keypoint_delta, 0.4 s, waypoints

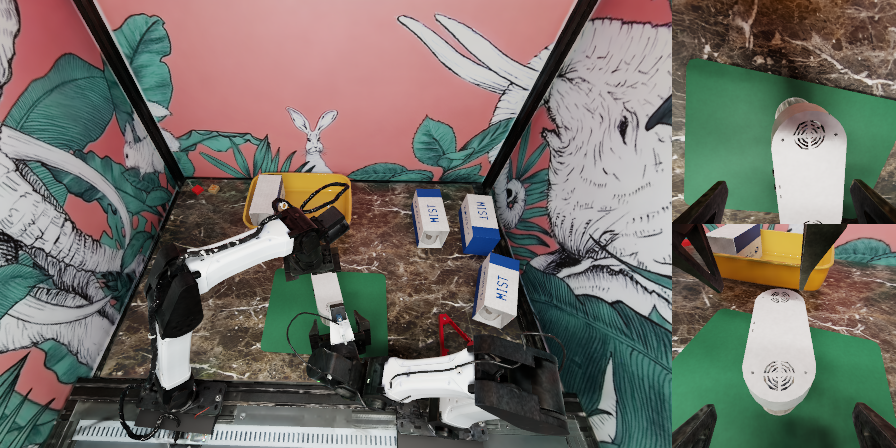R -1 771 287, -19 41 89, 98 -1 21, 95. L -57 745 409, 5 98 17, 98 -8 16, 91. Camera 878, 0 80 60, 100 0 0

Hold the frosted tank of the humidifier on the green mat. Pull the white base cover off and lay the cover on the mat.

R500500500 L517489487497503483507503476
